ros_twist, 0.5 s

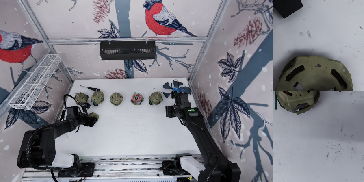R 290 -279 186, 57 5 -82, 8 -100 0, 64. L 328 286 41, 59 -25 -77, -37 -93 2, 91. Camera -121 -56 880, 64 0 -77, -2 -100 -1

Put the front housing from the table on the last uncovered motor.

right_twist: {linear: {x: 0.000, y: 0.000, z: 0.000}, angular: {x: 0.00, y: 0.00, z: 0.00}}
right_gripper: {position: 0.064}
left_twist: {linear: {x: -0.001, y: 0.000, z: 0.000}, angular: {x: 0.00, y: 0.00, z: 0.00}}
left_gripper: {position: 0.093}
